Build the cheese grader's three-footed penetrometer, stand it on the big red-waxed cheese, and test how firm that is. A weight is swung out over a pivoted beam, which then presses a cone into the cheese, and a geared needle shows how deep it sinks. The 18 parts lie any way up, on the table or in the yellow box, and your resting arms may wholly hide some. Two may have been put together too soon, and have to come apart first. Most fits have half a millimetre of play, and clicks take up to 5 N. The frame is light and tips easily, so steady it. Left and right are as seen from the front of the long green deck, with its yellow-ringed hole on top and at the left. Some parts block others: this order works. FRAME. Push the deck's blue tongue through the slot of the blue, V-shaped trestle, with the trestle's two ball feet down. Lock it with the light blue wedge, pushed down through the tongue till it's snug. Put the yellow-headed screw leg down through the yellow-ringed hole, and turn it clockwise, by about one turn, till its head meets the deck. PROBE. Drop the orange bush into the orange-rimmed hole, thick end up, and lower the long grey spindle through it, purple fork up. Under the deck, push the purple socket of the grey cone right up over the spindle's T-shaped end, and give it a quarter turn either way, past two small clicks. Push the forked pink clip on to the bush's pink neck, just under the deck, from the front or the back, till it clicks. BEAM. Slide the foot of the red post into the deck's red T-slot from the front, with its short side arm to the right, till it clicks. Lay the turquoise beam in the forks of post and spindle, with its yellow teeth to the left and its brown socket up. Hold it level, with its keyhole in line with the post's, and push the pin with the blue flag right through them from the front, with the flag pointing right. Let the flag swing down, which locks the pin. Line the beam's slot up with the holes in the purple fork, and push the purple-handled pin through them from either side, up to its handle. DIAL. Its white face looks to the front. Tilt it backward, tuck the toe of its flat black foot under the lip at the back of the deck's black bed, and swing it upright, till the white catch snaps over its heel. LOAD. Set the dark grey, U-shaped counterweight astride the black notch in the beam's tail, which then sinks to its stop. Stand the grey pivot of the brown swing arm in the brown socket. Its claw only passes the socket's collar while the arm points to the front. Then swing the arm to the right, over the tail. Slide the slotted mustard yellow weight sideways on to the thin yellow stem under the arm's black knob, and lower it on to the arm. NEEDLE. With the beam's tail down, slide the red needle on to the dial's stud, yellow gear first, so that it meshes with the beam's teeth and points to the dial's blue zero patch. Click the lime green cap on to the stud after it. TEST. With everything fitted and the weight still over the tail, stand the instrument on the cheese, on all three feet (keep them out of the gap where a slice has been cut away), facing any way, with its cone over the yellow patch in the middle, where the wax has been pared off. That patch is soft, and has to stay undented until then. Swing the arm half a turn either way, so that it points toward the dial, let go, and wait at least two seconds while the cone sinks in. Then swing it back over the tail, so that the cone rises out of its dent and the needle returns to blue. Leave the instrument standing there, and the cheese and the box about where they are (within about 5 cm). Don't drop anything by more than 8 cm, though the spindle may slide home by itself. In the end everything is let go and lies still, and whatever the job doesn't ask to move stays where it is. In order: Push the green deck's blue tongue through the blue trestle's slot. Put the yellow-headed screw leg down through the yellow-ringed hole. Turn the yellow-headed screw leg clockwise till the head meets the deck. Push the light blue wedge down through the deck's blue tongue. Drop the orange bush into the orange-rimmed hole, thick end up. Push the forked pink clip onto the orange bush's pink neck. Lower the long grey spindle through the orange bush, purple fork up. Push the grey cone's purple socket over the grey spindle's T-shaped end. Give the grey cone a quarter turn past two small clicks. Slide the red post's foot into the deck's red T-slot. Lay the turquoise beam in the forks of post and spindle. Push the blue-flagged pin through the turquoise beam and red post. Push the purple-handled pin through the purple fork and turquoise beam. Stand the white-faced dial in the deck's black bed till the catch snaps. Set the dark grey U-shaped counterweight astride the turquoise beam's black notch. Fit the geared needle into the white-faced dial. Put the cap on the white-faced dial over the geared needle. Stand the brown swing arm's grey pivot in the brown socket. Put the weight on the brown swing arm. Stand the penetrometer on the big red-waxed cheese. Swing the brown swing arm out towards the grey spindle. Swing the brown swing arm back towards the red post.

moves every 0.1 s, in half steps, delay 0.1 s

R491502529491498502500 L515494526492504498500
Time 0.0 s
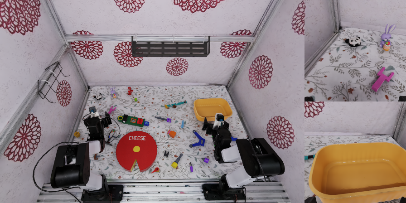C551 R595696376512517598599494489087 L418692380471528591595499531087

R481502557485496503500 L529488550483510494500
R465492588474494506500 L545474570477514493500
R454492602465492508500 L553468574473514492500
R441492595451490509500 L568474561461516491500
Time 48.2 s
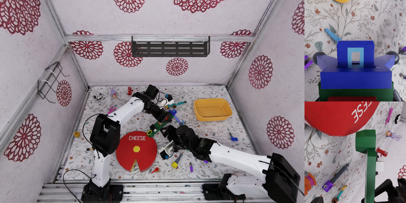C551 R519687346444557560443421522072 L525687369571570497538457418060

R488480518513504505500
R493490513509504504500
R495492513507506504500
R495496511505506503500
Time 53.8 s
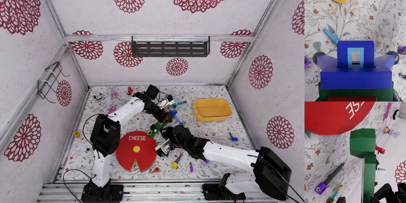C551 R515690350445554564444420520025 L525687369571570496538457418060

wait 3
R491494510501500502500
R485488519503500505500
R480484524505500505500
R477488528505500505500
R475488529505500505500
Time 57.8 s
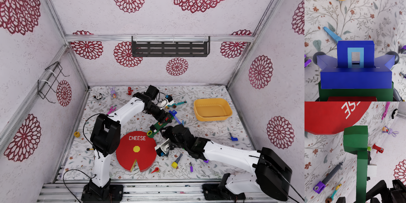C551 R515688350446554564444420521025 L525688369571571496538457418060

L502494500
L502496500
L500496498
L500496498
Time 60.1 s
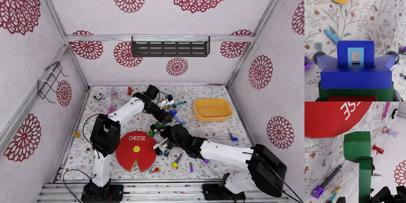C551 R513690352445553564445419520025 L525687369571570497538458418060

R482498525
R482498525
R486494524
R487492522
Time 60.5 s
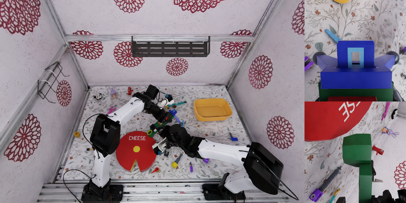C551 R512691354445553565446418520025 L525687370571570497538458417060

R490494518
R490494518
R492492519
R492494519
R492494515 L503500497
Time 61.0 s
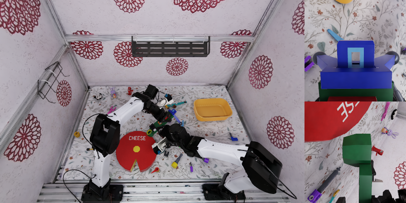C551 R511692354444553564445418519025 L524687370571570498539459418060

R495492511 L506502493
R496492507 L507500489
R496492507 L507500487
R503490497 L507500487494502499490
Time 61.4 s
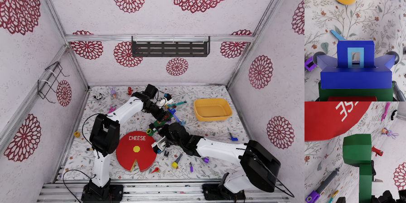C551 R511692355444553564445419519025 L523687371571571499539460417060

R509486490502500500500 L507500487494502499490
R512486484 L507500487494502499490
R512486484 L507500487494502499490
R518484475 L506500491
R526486469 L497502503
R526492469 L488504518505496503490
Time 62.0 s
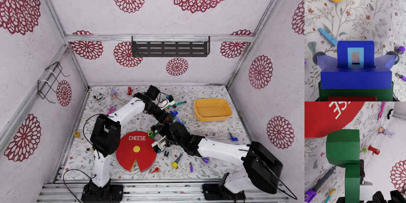C551 R511689355443551565446417518025 L526687367572569494536455419060

R520498476 L490504518507496504490
R514504483 L490506518507498504490
R512506484 L490506518507498504490
R512506484 L490504516505498503490
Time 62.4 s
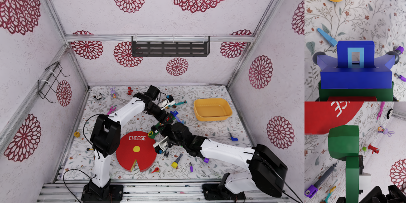C551 R513688354443551565446418518025 L526687367572569494537455419060

R514506485 L495504513
R512506484 L499502506
R507510487 L503500503
R504512491495500497500
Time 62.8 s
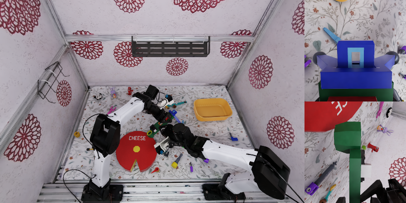C551 R514687353443550565446417517025 L525687369571570496538457418060

R501510494 L503500503
R500506498
hold
hold
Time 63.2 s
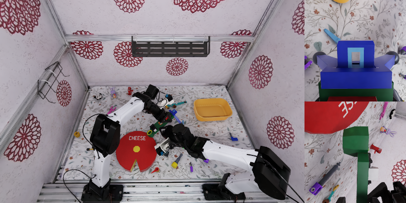C551 R514688352444553564445419519025 L525687369571570496538457418060

L502506499
L502506499
L500506498
L500506498
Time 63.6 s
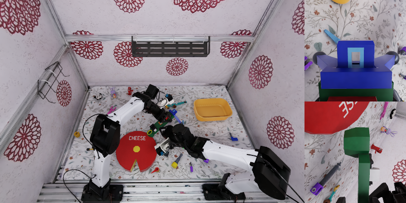C551 R515688352444553564445419519025 L525687369571570497538457418060

L500506498
L500504498
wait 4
R492492506
R489488514501500502500
R489488512
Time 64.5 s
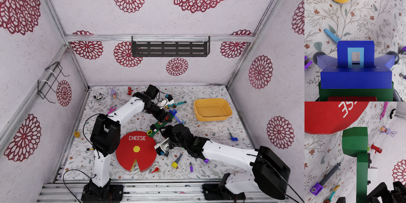C551 R514688352444553564445418519025 L525687369571570496538457418060

R494494509
R499496506
R499496506
R499494506
R499496504
R499496504
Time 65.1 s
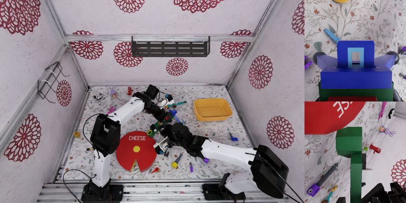C551 R513687353444552564446418519025 L525687369571570496538457418060

R500496502
hold
R498496501
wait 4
R497502505
R494504509
R491506512
R492508515
R492506515
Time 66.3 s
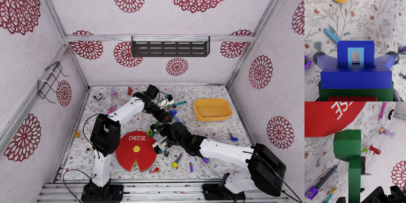C551 R512688354444553564446418519025 L525687369571570496538457418060

R494506515
R495504513
R495504513
R498500510
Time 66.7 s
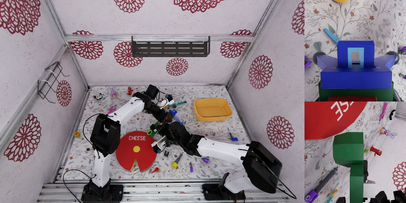C551 R510690355444553564446418520025 L525687369571570496538457418060

R500498508
R501496504
R503496505
R503498505
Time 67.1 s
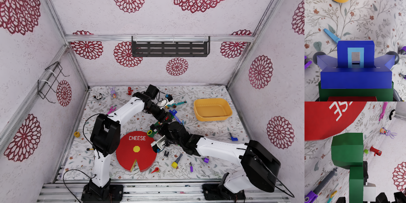C551 R510690356443552564446418519025 L525687369571570496538457418060

R503498505
R501498502
hold
hold
hold
